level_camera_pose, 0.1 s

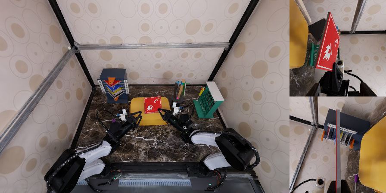R 97 681 444, -71 1 71, 22 96 20, 5. L -36 666 396, 71 -3 71, -2 -100 -2, 55. Camera 879, -1 77 64, 100 1 0
R524670361429501571522596520005 L491667349571497571498400498055

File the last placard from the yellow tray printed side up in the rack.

R525670361430500572552569550000 L492669350571500571500400500056
